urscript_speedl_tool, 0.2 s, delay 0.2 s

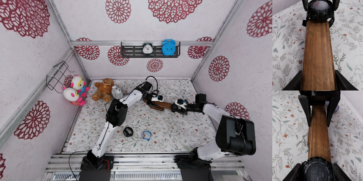R 304 690 408, -73 55 40, 31 -25 92, 53. L 184 724 465, 78 62 -10, -32 26 -91, 51. Camera 799, 0 77 64, 100 0 0

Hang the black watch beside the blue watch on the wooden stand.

speedl(in_tool([0.017, -0.002, 0.035, 0.01, -0.01, 0.02]), a=5) # right
rq_move(141) # right
speedl(in_tool([-0.001, 0.000, 0.002, 0.00, 0.00, 0.00]), a=5) # left
rq_move(147) # left
